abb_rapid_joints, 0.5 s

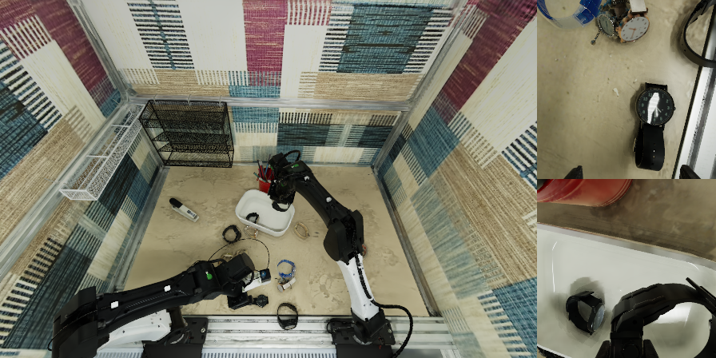R joints 31 134 133 -73 -5 46, 438 -27 129, 17 21 -96, -24 -94 -24, 20. L joints -61 67 38 -38 7 13, 106 71 85, 6 -41 -91, -97 -25 4, 59. Camera -60 18 894, 62 -1 -78, 0 -100 2
T_ROB_R: MoveAbsJ [31.3,134.4,132.8,-72.6,-4.8,46.3], vmax, fine, tool0;
T_ROB_R: g_MoveTo 20.5;
T_ROB_L: MoveAbsJ [-60.8,66.7,37.9,-37.8,7.2,13.3], vmax, fine, tool0;
T_ROB_L: g_MoveTo 59.0;

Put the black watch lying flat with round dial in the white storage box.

T_ROB_R: MoveAbsJ [31.7,134.4,134.4,-73.7,-1.2,48.1], vmax, fine, tool0;
T_ROB_R: g_MoveTo 0.0;
T_ROB_L: MoveAbsJ [-66.6,62.6,34.7,-34.6,6.1,13.3], vmax, fine, tool0;
T_ROB_L: g_MoveTo 61.5;
